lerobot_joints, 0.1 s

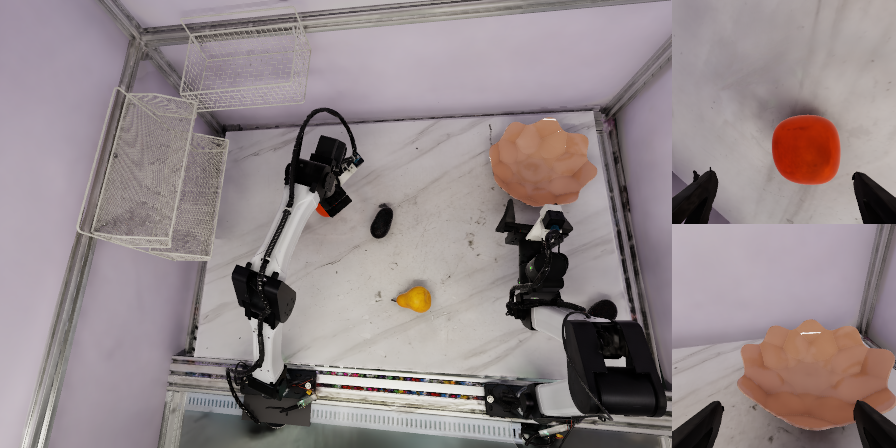R joints 2 103 27 71 8 5, 435 -309 124, 99 -11 -10, -11 -99 -6, 93. L joints -18 133 127 -71 -12 34, 490 187 110, 26 13 -96, -73 -62 -29, 93. Camera 146 -1 977, 27 17 -95, 5 -99 -16
{"right_j1.pos": 1.7, "right_j2.pos": 103.0, "right_j3.pos": 26.5, "right_j4.pos": 70.8, "right_j5.pos": 8.1, "right_j6.pos": 4.9, "right_grip.pos": 100, "left_j1.pos": -17.8, "left_j2.pos": 132.5, "left_j3.pos": 127.2, "left_j4.pos": -71.3, "left_j5.pos": -11.8, "left_j6.pos": 34.0, "left_grip.pos": 100}

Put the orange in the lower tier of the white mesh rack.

{"right_j1.pos": 1.7, "right_j2.pos": 103.0, "right_j3.pos": 26.5, "right_j4.pos": 70.8, "right_j5.pos": 8.1, "right_j6.pos": 4.9, "right_grip.pos": 100, "left_j1.pos": -18.2, "left_j2.pos": 133.6, "left_j3.pos": 128.4, "left_j4.pos": -78.4, "left_j5.pos": -11.2, "left_j6.pos": 36.2, "left_grip.pos": 100}
